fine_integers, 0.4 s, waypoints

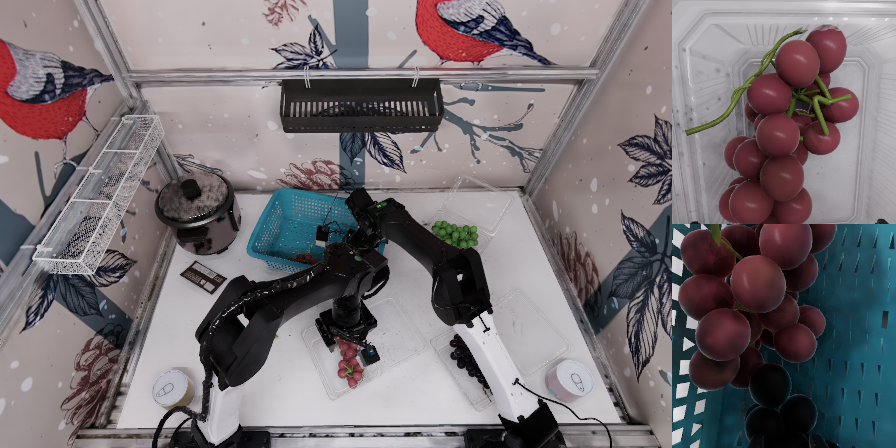R 436 50 40, -3 49 -87, 99 -13 -11, 18. L 206 42 76, -21 0 -98, -42 90 9, 71. Camera -118 61 885, 64 0 -77, -1 -100 -1
43633,5028,3996,-20513,-17480,-4294,1824,20558,4213,7555,6520,-28585,-663,7116

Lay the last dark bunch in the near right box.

42867,4379,5719,-20691,-17449,-3625,212,22129,7533,13767,11658,-27151,1249,8136
